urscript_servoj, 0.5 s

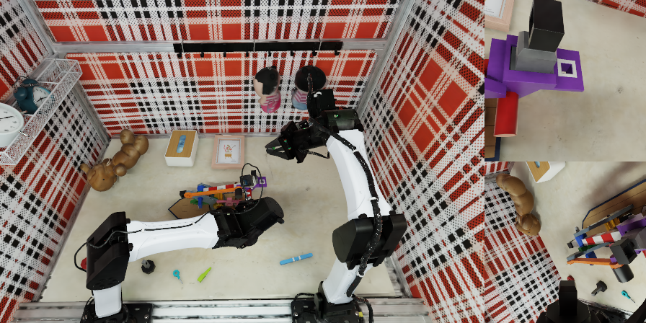R joints 7 99 112 -75 -43 51, 370 -152 330, 29 71 -64, -43 -50 -75, 21. L joints -69 109 85 -22 -42 -59, 281 -120 187, 81 -24 -54, -6 -94 34, 43. Camera -133 -64 879, 64 0 -77, -1 -100 -1
servoj([0.1140, 1.7287, 1.9625, -1.3015, -0.7467, 0.8940]) # right
rq_move(197) # right
servoj([-1.2111, 1.9092, 1.4765, -0.3766, -0.7409, -1.0280]) # left
rq_move(139) # left

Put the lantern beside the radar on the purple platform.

servoj([0.0710, 1.7675, 1.9092, -1.2997, -0.7895, 0.9421]) # right
rq_move(255) # right
servoj([-1.2200, 1.9314, 1.4660, -0.3775, -0.7601, -1.0387]) # left
rq_move(140) # left
